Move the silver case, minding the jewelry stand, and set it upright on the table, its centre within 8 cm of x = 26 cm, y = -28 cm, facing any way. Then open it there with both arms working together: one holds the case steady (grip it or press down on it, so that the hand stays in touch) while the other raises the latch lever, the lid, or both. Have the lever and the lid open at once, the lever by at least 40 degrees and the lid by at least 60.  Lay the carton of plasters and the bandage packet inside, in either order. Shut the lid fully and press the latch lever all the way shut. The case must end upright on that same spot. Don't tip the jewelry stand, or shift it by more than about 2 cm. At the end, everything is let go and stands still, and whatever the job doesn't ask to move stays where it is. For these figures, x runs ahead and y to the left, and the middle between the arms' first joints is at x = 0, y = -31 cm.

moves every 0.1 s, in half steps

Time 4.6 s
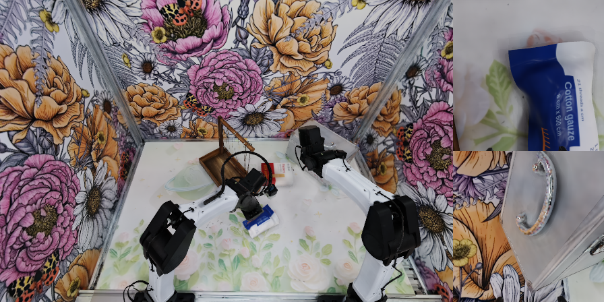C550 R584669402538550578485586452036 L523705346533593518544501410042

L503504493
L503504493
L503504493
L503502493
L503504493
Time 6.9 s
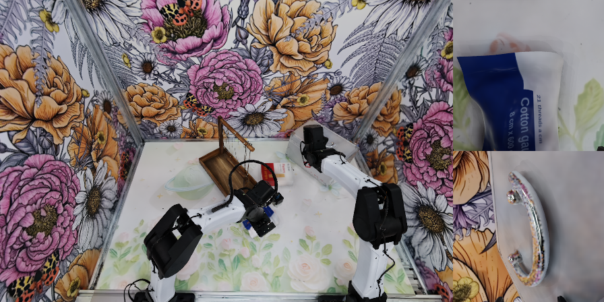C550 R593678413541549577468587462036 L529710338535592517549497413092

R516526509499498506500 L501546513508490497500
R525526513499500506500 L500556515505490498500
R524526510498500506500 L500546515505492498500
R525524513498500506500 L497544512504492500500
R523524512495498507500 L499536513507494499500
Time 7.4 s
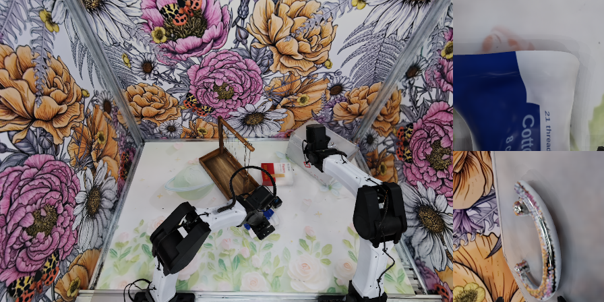C550 R595678415541547578466587465036 L530718338535592518551497414093

R521524511495498507500 L499536513507494499500
R518524508494498504500 L496532509504494500500
R519518506494498504500 L494522508504494500500
R521516507494498504500 L494512508504494500500
R523512508494500504500 L492508508504494500500
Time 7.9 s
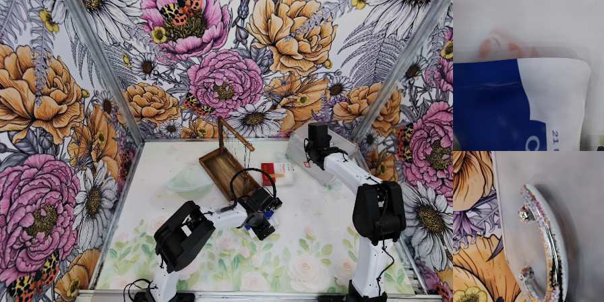C550 R597678417540548578465587465036 L531721339537591519551498414093

R523506508496500505500 L491510505504494502500
R523502508 L489510504504494502500
R524496506 L489510504504494502500
R520498504 L489510504504494502500
R515498505499500502464 L489510504504494502469
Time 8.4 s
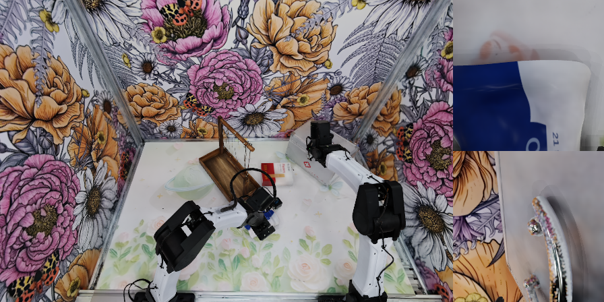C550 R599678418539550577464585463025 L531721340537591520551498414085

R514500504499500502464 L489510504503494503469
R513498506501500503485 L488510502503494503484
R510498502499498497492 L488510502503494503491
R510498502499496497492 L488510502501494503491
R510498502497496497492 L488510502501494503491
R510498502 L488510502501494503490
R510498502 L488510503503494503490
R510498502 L488510503503494503490
R510498502 L488510503501494503490
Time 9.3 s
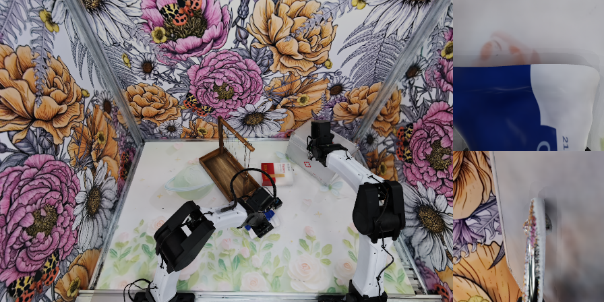C550 R599678418539550577461585464009 L531721340537591520551498414071

R510498502 L488510502501494503490
R510498502 L488510502501494503490
R508498501 L488510503503494503490
R508498501 L488510503503494503490
R508498501 L488510503503494503490
R508498501 L488510502501494503490
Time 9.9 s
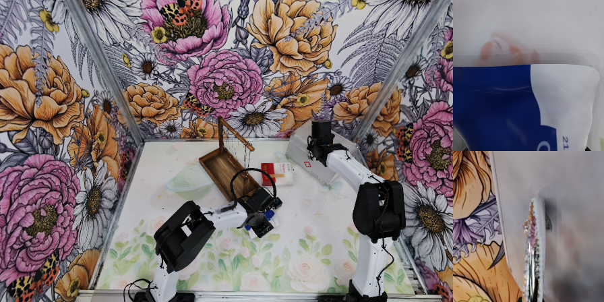C550 R599678419539551577461585464009 L531721340537591520551498414071

R508498501 L488510502501494503490
R506498501 L488510502
R506498501 L488510502
R506498501 L490510502
R506500501 L490510502
R506498501 L488510502
R506498501 L488510502
R506498501 L488510502
R506498501 L490508502
R506498501 L488510502
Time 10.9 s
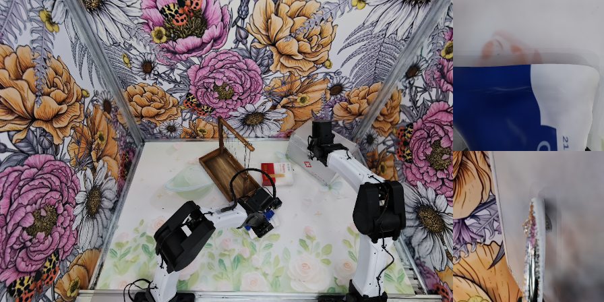C550 R600678419538551577461584464009 L531722340537591520552498415071

R506500501 L490508502
R506498501 L490508502
R507498499 L490508502
R504498500 L490508502
R504498500 L490508502
R505500498 L491508500
R505498498 L491506500
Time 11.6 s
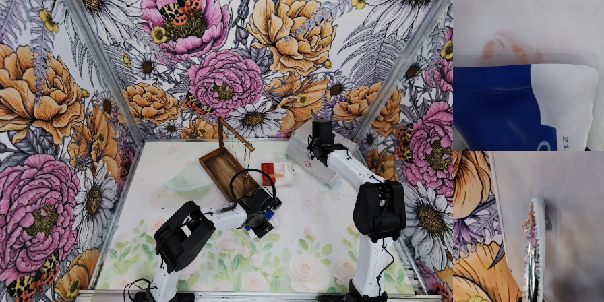C550 R600678419538551577461584463009 L531722340537591521553498415071

R505500498 L492506499
R505500498 L492506499
R505500498 L509480500501494503490
R505498498 L523454501501488503490
R505498498 L523452503501488503490
R504500500 L544456510500478500490
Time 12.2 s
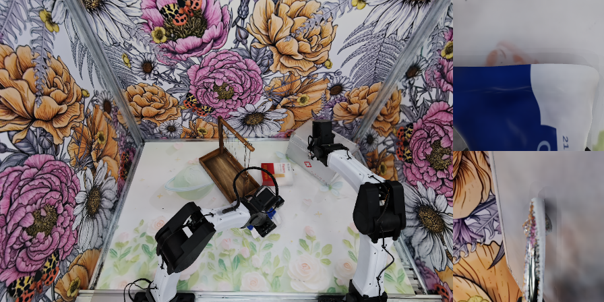C550 R600678419538551577461584463009 L533718340534591523557500418071

R504498500 L553472514500466500490
R504498500 L562484518498456499490
R505498498 L565490517498452499490
R504500500 L560488517498448499490
R505500498 L558486521500444500490
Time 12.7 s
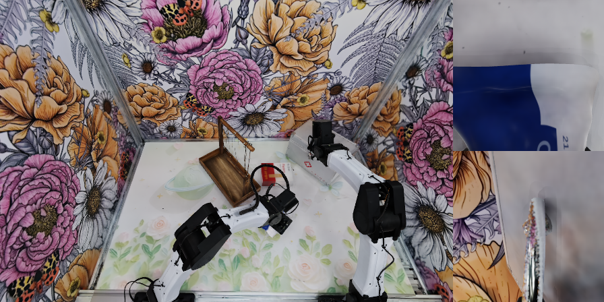C550 R600678419538551577461584463009 L547718343527591531575500434071

R504498500 L558484523500444500490
R504498500 L557486520500444500490
R504498500 L549496519499444502490
R505500498 L544504515498444504490
R505498498 L520524509498458504490
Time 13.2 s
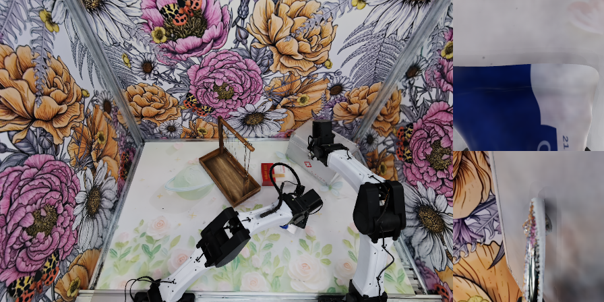C550 R600678419538551577461584463009 L560718347519591538591498458071

R504500500 L499538502498472506490
R505470504 L481530498499484508490
R505440509 L489514500500492504490
R505412513 L489508500500496504490
R507396518504502495492 L489508500500496504523
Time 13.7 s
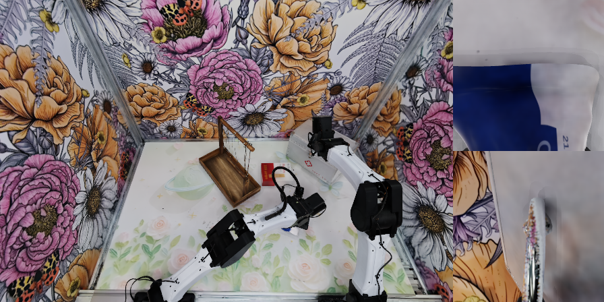C550 R599676420537555575461582459009 L562721346515591539595498467071

R510382522511504496492 L491508500500498504523
R512388518517506496492 L491506500500498504515
R514394513523508497492 L493504501
R516398509529508497492 L493474497
R516398509531508498492 L490446493
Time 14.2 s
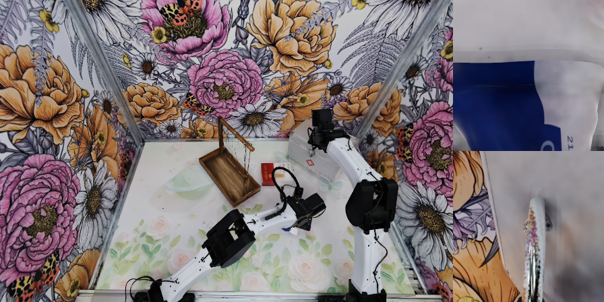C550 R599674422535561571463579450009 L561722346513591538595499468093

R515400511531508498492 L490416489
R515400511531508498492 L495414496
R516398509531508498492 L492394494
R515400511531508498492 L483380488506500496500
R515400511531508498492 L480362485507500494500
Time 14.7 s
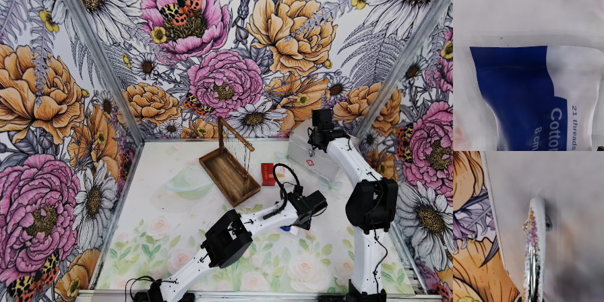C550 R599674422535561571463579450009 L558715344510593537595503469093

R515398511531508498492 L461366483510500491500
R516398509531508498492 L439386480512502492500
R515398511531508498492 L418410478511502494500
R515398511531508498492 L446432490511502494500
R515398511531508498492 L456438496513504490494
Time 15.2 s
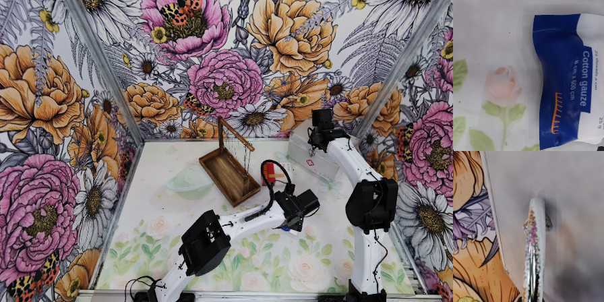C550 R599674422535561571463579450009 L546702338511592539595503468091

R516400509531508498492 L451440496514504488494
R515400511531508498492 L428438491513504490500
R513400510529508497492 L450432500514502488500
R513400510531508498492 L452426505517502486500
R516400509531508498492 L447434501516502487500
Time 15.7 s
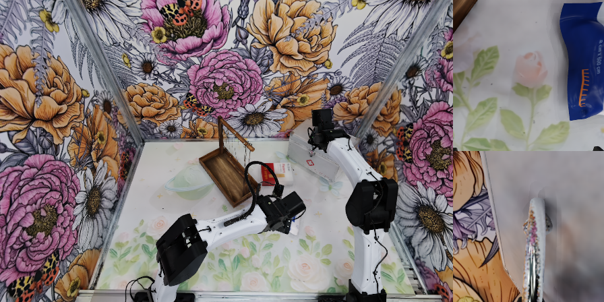C550 R599674422535561571463579450009 L534697335513590542594501467087

R513400510531508498492 L425442492515504491500
R513402510531508498492 L445444500514502493500
R513400510531508498492 L447440501515502491494
R513402510531508498492 L444442498515504491494
R513400510531508498492 L422446488514504493500
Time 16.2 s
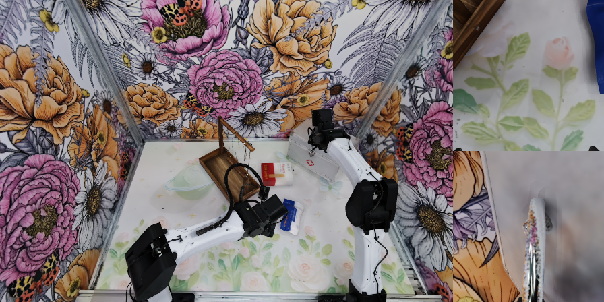C550 R599674422535561571463579450009 L521692331515588545594501466082

R513400510531508498492 L441448496512502492500
R513400510531508498492 L444444498515504491500
R513400510531508498492 L439450495514504493500
R513400510531508498492 L420454487512504497500
R513402510529508497492 L440454492511502496500
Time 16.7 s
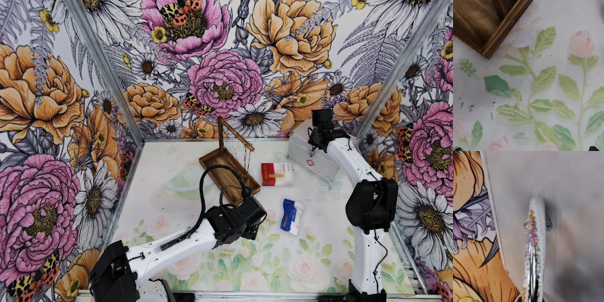C550 R599674422535561571463579450009 L509687329518585549594500465082

R513404510529508497492 L441454490511504496494
R513406510529508499492 L432462486510504498494
R509408510530508502492 L413464480509504500500
R506408511530508502492 L435464483507504499500
R502410512530506502492 L438464482507506499500
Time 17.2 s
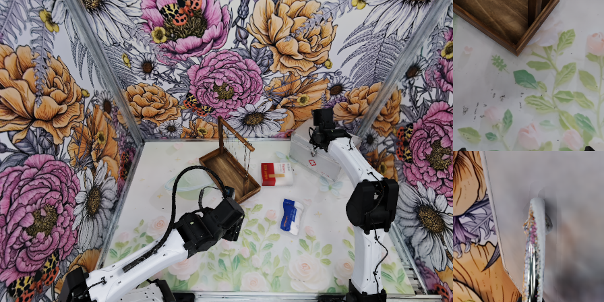C550 R600674422537561570464579450009 L495679327521581555594499466076

R502410512530506502492 L433470478504508500500
R502412512532506503492 L421472472504508500500
R501412513532506503492 L439472476505508498500
R501412513532506503492 L451476477503510499493
R501412513532506503492 L459484478502510501493
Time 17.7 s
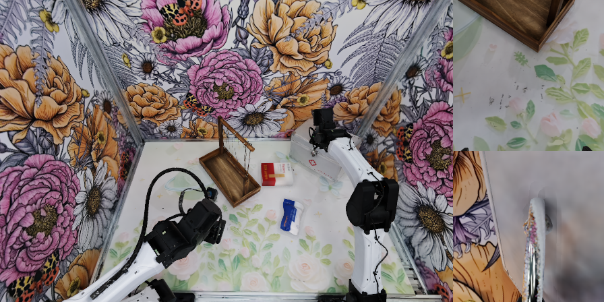C550 R600674422537561570464579450009 L483675324521578558594500466071

R501412513532506503492 L461486479500510500500
R501412513532506503492 L466484479503510499500
R499414513530506502492 L473484482503508499500
R499418513529504504492 L479488484501508498500
R496430514526502505492 L482490486501508498500
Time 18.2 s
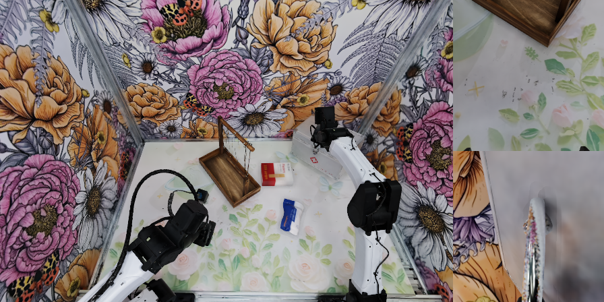C550 R601669421539557572464582454009 L476673322522578559594500465070

R494446515522502505492 L482490486501508498500
R493460517517500505492 L485488485501508498500
R491470516515500505492 L484486487502508496500
R492474514515500505492 L490488489502506496500
R492476514514500504492 L496488489503506497500
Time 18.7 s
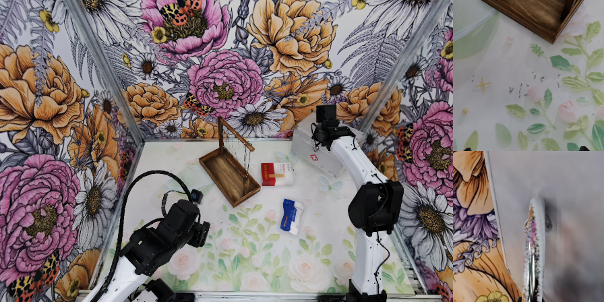C550 R602666422540555573464583457009 L473672321522578559593500464070

R492476514514500504492 L502490490501506498500
R492476514514500504492 L503492493501506498500
R492476514514500504492 L501492492502506496500
R491476516515500506492 L503488493503506497500
R492478514513500506492 L503490493503506497500
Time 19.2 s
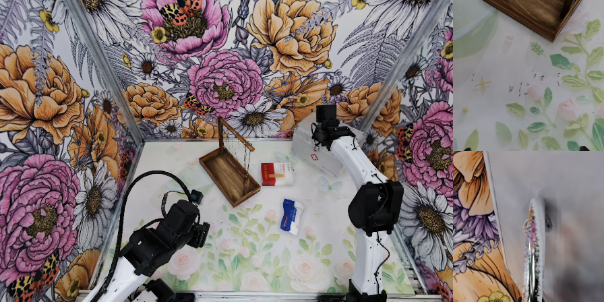C550 R602666422540555573464583457009 L473673321522578558593500464070

R492478514513500506492 L503490493503506497500
R490478513513498506492 L502490494503504497500
R490478513512498503492 L502490494503504497500
R492478514512498503492 L502490494503504497500
R493480512511498505492 L502490496503504497500
R493480512511498505492 L502490496503504497500
R490480513512498503492 L502490496503504497500
R490480513512498503492 L502490494503504497500
R490480513511498505492 L502490494503504497500
R493480512511498505492 L502490494
R491480511511498505492 L502492496
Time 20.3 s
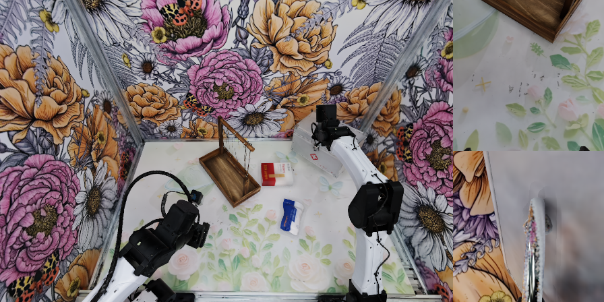C550 R602665422540554574464583458009 L472672321522578559593500464070

R491480511511498505492 L502492496
R491480511511498505492 L502492496
R491480511511498505492 L502492496
R491480511511498505492 L502492496
R491482511511498505492 L502492496
R492484509509498504492 L502494496
R495488507506498502492 L501496498
R496492505
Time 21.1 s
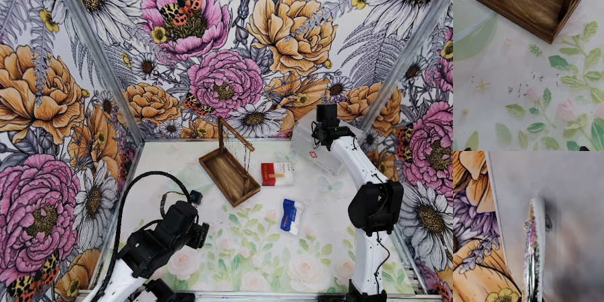C550 R602664423540552575463584461009 L472672320523577559593500463070

R495494502
R495494502
R494446493
R495402482
R488384453505484504492
R483402429505468509492
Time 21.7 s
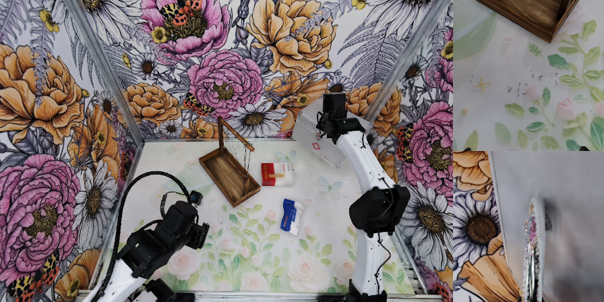C550 R602649421539548578462586466009 L473672320524577559593500462070

R472448407493452506492
R465472404486442503492
R462490422485440500492
R451506433485438500492
R444520448486442503492
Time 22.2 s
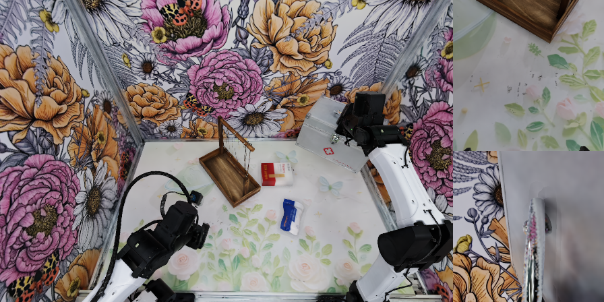C550 R600629399518546587471587460009 L473672320524577559593500462070

R437528449486440503492
R436528446488440503492
R438526447489444504492
R436522442491444505492
R433518438493442506492
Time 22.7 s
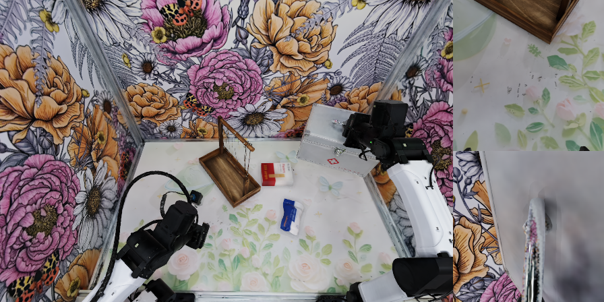C550 R594627384498549587483586451009 L473671320524577559593500462070

R429520439493440506492
R426524435492438508492
R424526434492438508492
R427530438491440507492
R422530438491438507492
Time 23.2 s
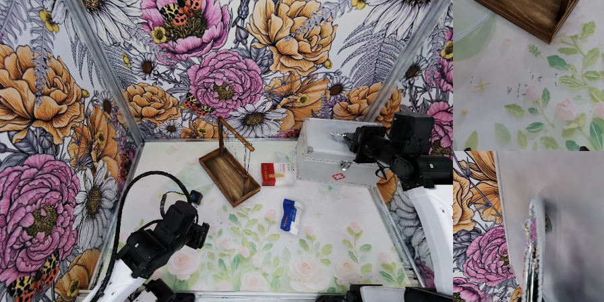C550 R588623368479549585495586449009 L473671320524577559593500462070

R420532439490436509492
R420534444490436509492
R414538443487434510492
R408540441486430512492
R411542448486434512492
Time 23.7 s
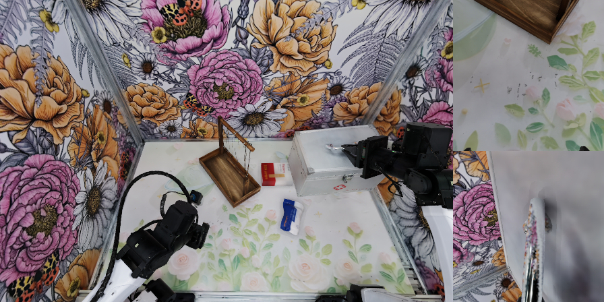C550 R580622354462550578509586450009 L473671320524577559593500462070

R404544445484432513492
R397544440484430513492
R402542449483434514492
R396542444482430516492
R391542440481426518492
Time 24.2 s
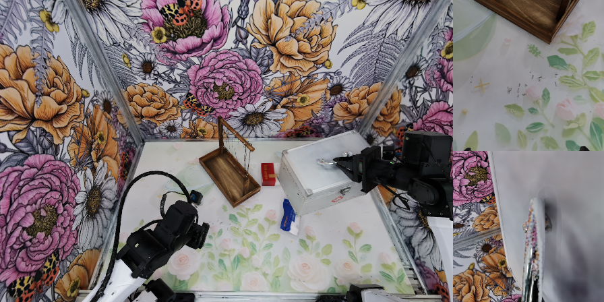C550 R571623343447552567523585452009 L473671320524577559593500462070

R399540447481432518492
R395542441479428517492
R391542435478426516492
R401540442477432518492
R395542440473430517492
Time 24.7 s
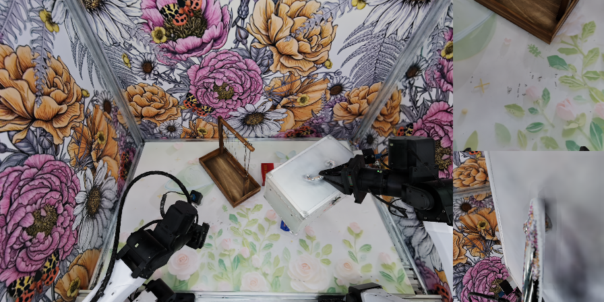C550 R560625334434555551538583459009 L473671320524577559593500462070

R390542437471428516492
R401540446471436516492
R396546448468434514492
R392550453464432513492
R401548462467438512492
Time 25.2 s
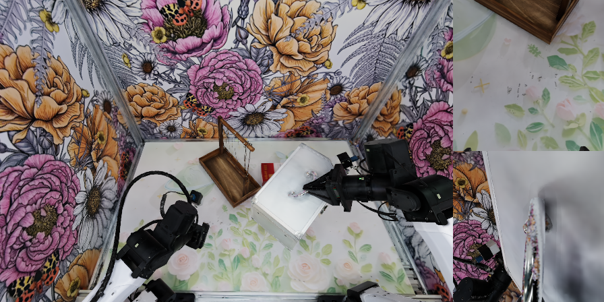C550 R547629326426559531551580469009 L473671320524577559593500462070

R397550460463438510492
R395550455464436508492
R405540459466442509492
R405554457463440506492
R406564455460440502492
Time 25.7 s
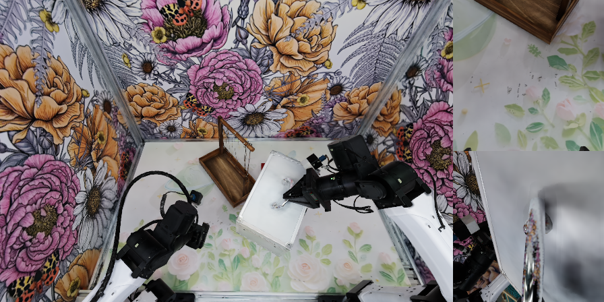C550 R536635323425564514561576479009 L473671320524577559593500462070

R416560457459444504492
R417574455456444501492
R428580454455446498492
R428580454455448498492
R444564452455458502492
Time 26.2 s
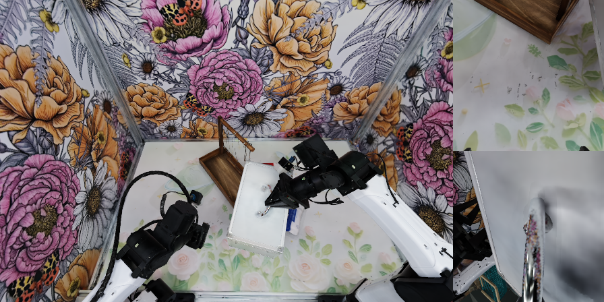C550 R524645323430572494572569494009 L473671320524577559593500462070

R453560452454464502492
R462554453454468502492
R462558453454468500492
R463558449452470499492
R467554446450472500492
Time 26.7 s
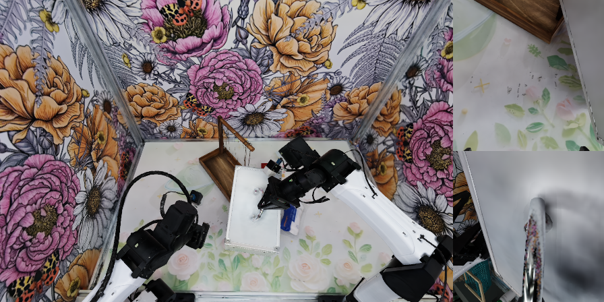C550 R521651323434575489575566502009 L473671320524577559593500462070

R469548445449474502492
R469544445449476502492
R472542444449476502492
R470542443447478501492
R474542443447478501492
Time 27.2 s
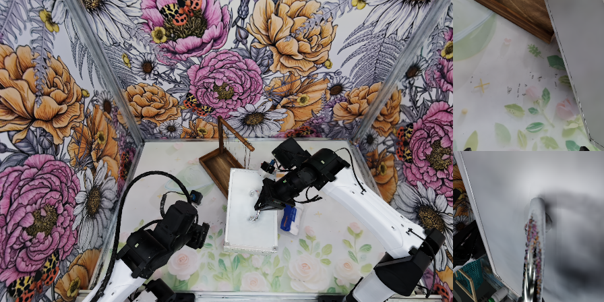C550 R518655324437577486577564507009 L473671320524577559593500462070

R478538440447482501492
R482534440446484503492
R483530438446484503492
R483530438446484503492
R483530438445484502492
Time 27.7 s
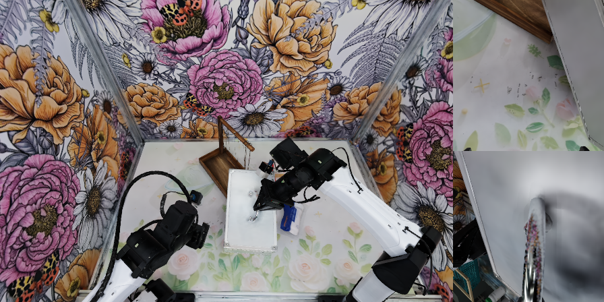C550 R518655324438577486577563508009 L473671320524577559593500462070

R483530438445486502492
R483528438444486504492
R482530440446486505492
R482530440446486505492
R482530440446486505492
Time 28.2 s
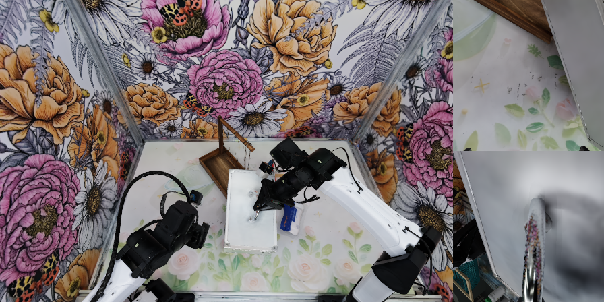C550 R518655324438577485577563508009 L473671320524577559593500462070

R482530440444486504492
R482530440444486504492
R482526440446486505492
R483520438447486506492
R483514438450486509492
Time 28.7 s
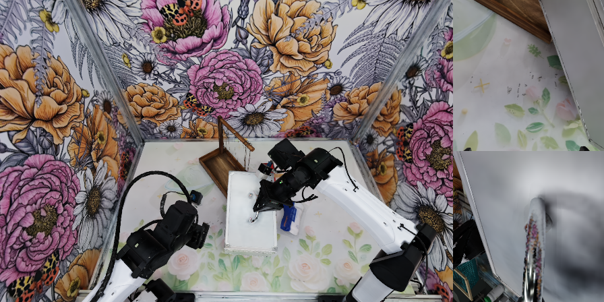C550 R518657324440578484578562507009 L473671320524577559593500462070

R483514438450488509492
R483514438449488508492
R483514438449488508492
R483514438449488508492
R483514438449488508492
R481516433440486509492
R481516429432486512492
R482506425428488515492
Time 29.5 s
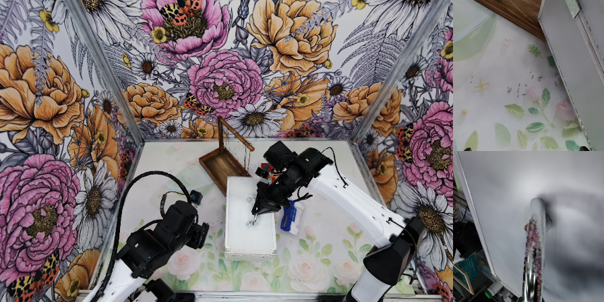C550 R517662323442578476580560504009 L473671320524577559593500462070

R484490421429490519492
R486482422428490521492
R487480420423492521492
R489480425429494519492
R493474431434498517492
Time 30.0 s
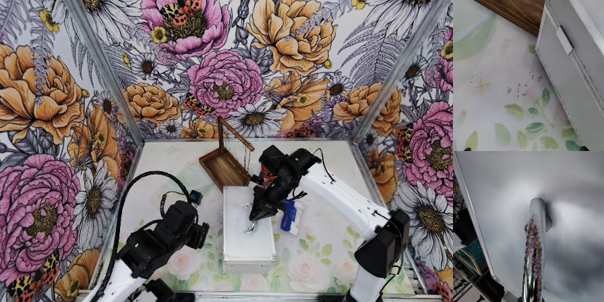C550 R515665320442573464579562500009 L473671320524577559593500462070

R495494435441500516492
R498520434443500517492
R501540433443502515492
R503538434445502516492
R507520440451504512492
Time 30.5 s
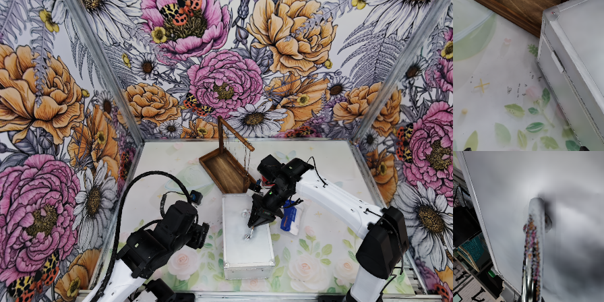C550 R515675319441570460576565501009 L473671320524577559593500462070

R518530443450506500492
R536546442449508482492
R552560440450510465492
R552560440449510463492
R552558440449510463492
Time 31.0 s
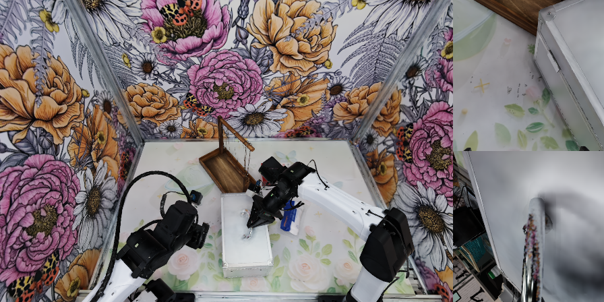C550 R514676319437568462573569503009 L473671320524577559593500462070

R552558440449510463537
R552558440449510463537
R550554439448508464526
R546546439448508469500
R546546439448508469500
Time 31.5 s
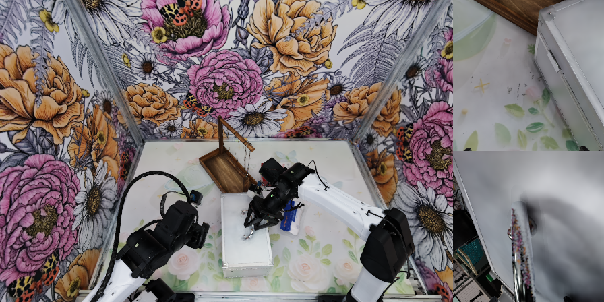C550 R515678319439569462574567502044 L473671320524577559593500462070

R546546439448508469500
R557522455454508471500
R566498468458508475500
R569484476459508478500
R579474473469512482500
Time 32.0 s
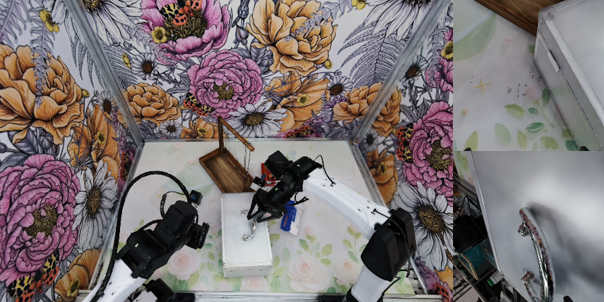C550 R518673325436570468573568503044 L473671320524577559593500462070

R586476463477514483500
R590486452484520482506
R591500446488526482506
R587526444489528484508
R582544452488532488506
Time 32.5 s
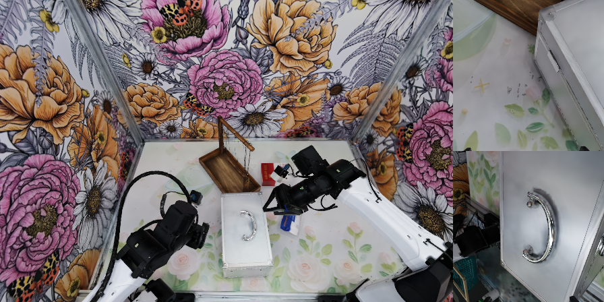C550 R531661325431572493571569511053 L473671320524577559593500462070

R575568463482530501511
R567584466479526513508
R551596468470516520512 L528492490501494498500
R531594463463506525509 L555484483503486499500
R515586461461498529505 L573476477505478498500
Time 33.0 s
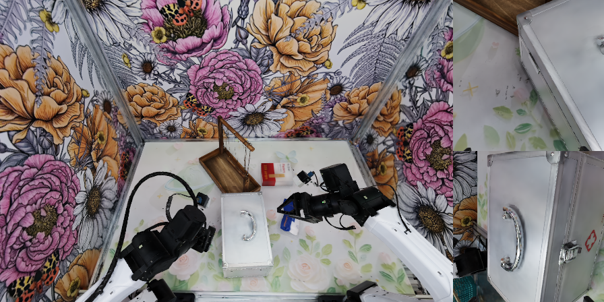C550 R542667326423563512564576511070 L480669317528576559591499459070

R509574454459496524500 L540486493503472499500
R507572449458494526508 L528488497504462502500
R507572449459492530508 L528484495506458502500
R512586446455492533500 L555472484509462500500
R509576445454492526500 L531482494508466501500
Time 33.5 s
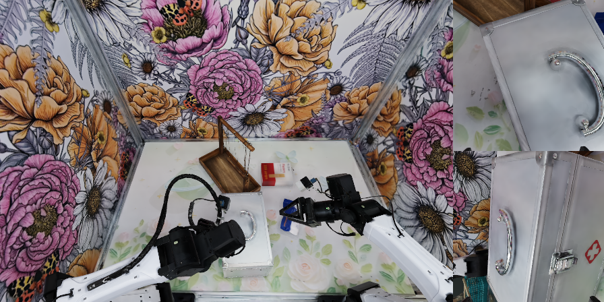C550 R544674327414549512551585513077 L496665313521576562595499469070

R508570447455490528508 L524490495507464503500
R508570447455490533508 L526482491507464503500
R512582446452490536500 L545476487510466502500
R507578444450490531500 L533486490509472504500
R504566445452490530508 L513492495508472506500
